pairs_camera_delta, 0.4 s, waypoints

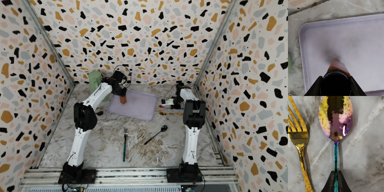R 226 96 1053, -21 54 81, 3 -83 56, 4. L -167 -17 1001, 14 26 96, 94 26 -21, 43. Camera 886, 2 -64 -77

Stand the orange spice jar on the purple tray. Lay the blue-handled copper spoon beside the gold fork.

R: position x=-4 y=-1 z=+4 rotation rx=+2.0 ry=-1.9 rz=-1.3 grip=-4 | L: position x=+10 y=+1 z=+22 rotation rx=+3.5 ry=+2.3 rz=+1.1 grip=-43
